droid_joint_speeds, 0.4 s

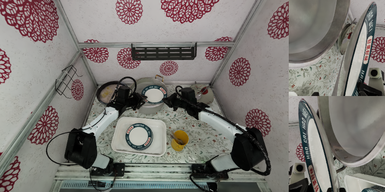R joints 26 87 63 -8 -23 79, 373 -47 228, 55 70 -46, -28 -36 -89, 4. L joints -18 85 62 -10 30 -74, 374 86 228, 53 -72 -46, 29 -36 89, 39. Camera -122 61 857, 64 3 -76, 2 -100 -2

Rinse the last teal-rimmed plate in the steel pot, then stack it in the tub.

[0.00, 0.00, 0.00, -0.01, 0.00, 0.00, 1.00, 0.00, 0.00, 0.00, 0.01, 0.00, -0.01, 1.00]
